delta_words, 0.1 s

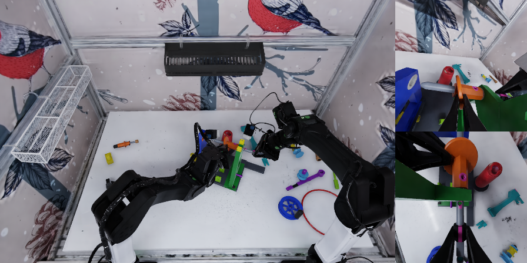R 221 704 493, -45 87 19, 38 -1 92, 20. L 99 697 515, 47 27 84, 86 -37 -36, 8. Camera 876, 0 76 65, 100 0 0

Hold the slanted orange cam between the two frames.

R left 7 down 1 away 2 tipleft 1 close 5 L tipaway 0 close 1
